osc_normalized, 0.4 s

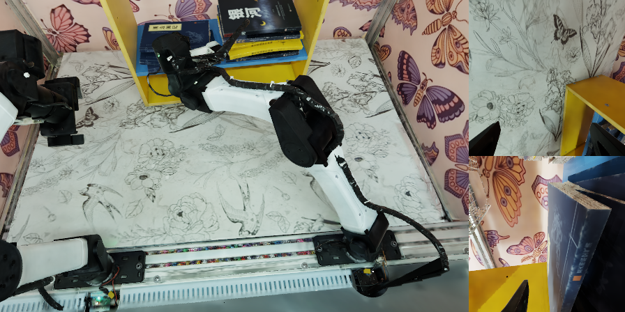R 519 100 205, 98 9 -16, -16 -2 -99, 40. L 300 319 194, 44 0 -90, 90 3 44, 94. Camera -115 2 710, 49 -4 -87, -8 -100 0

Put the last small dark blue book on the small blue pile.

[-0.028, 0.002, 0.035, -0.020, 0.255, -0.002, 0.06, 0.000, 0.000, 0.000, 0.000, 0.000, 0.000, -1.00]
